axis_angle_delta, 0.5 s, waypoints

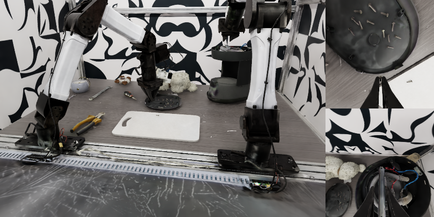R 515 -252 286, 73 4 -68, 6 -100 0, 22. L 343 54 52, 10 -7 -99, -64 -77 -1, 4. Camera -550 -138 393, 91 15 -39, 16 -99 0

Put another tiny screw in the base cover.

right gripper: 2.3
left position: 7.2 -0.1 -1.9; rotation: -0.08 -0.52 -0.85 16.5; gripper: 0.0
